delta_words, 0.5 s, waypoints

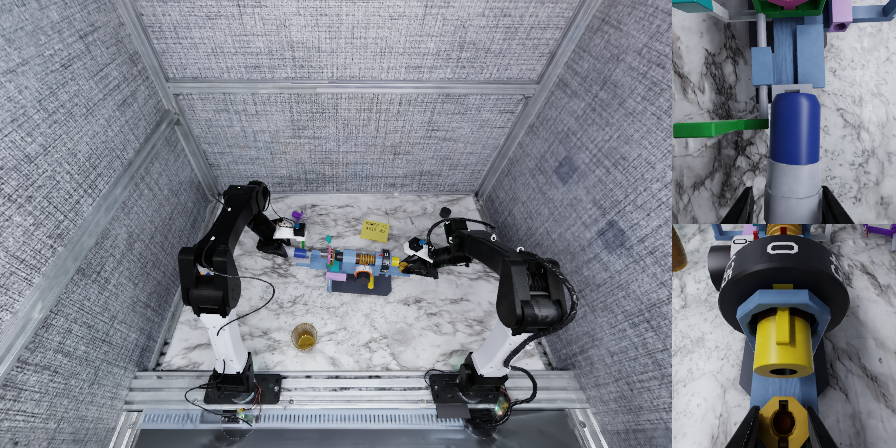R 220 770 454, -82 57 7, 8 -1 100, 28. L -158 727 492, 43 90 -3, -10 2 -99, 42. Camera 878, 0 78 63, 100 0 0

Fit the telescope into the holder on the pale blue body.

R tipaway 0 close 14 L right 3 up 1 near 5 tipnear 1 tipright 1 close 1
